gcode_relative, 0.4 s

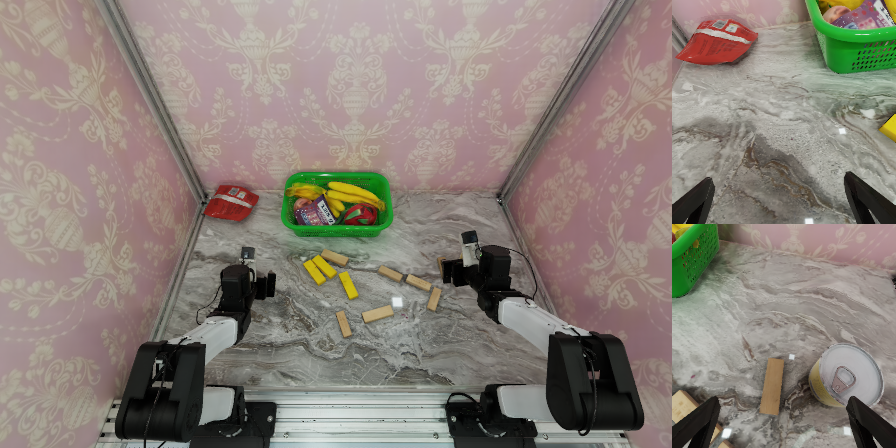R 383 -296 113, 82 5 -57, 13 -99 10, 95. L 356 301 91, 85 5 -52, -2 -99 -12, 94. Camera -109 58 897, 62 0 -78, 0 -100 0

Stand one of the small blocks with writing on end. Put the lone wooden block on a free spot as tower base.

T1 G91 G1 X-0.3 Y15.8 Z0.7 A-4.2 B7.9 C4.9 S94.8
T2 G91 G1 X-13.1 Y-44.5 Z4.2 A1.3 B4.0 C-8.5 S76.0
